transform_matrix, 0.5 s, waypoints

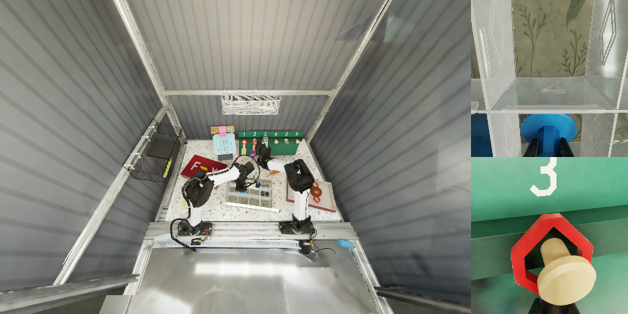R 542 -169 138, 92 -25 -29, -25 -97 5, 16. L 229 6 49, -4 -15 -99, -99 15 2, 16. Camera -147 49 897, 61 1 -79, -1 -100 -2
right matrix: 0.290 -0.251 0.924 0.542 -0.027 -0.967 -0.255 -0.169 0.957 0.049 -0.287 0.138; gripper: 0.016
left matrix: -0.147 -0.988 -0.045 0.229 -0.977 0.152 -0.149 0.006 0.154 0.022 -0.988 0.049; gripper: 0.016

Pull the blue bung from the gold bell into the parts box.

right matrix: 0.240 -0.264 0.934 0.540 -0.004 -0.963 -0.271 -0.172 0.971 0.061 -0.232 0.132; gripper: 0.000
left matrix: -0.143 -0.988 -0.048 0.229 -0.977 0.149 -0.155 0.006 0.160 0.025 -0.987 0.049; gripper: 0.000
